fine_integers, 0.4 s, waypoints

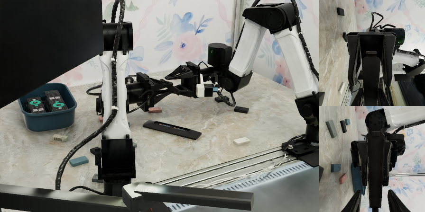R 321 -8 129, 0 100 -1, 1 1 100, 38. L 294 12 130, -6 -100 0, 1 0 100, 16. Camera -829 658 639, 80 -44 -40, -48 -88 1
32067,-821,12928,-96,-22306,-22079,3787,29427,1171,13019,15744,-346,-555,1635

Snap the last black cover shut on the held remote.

31397,-3847,12900,-1661,-22072,-22219,3856,29427,1171,13019,15744,-347,-555,1042
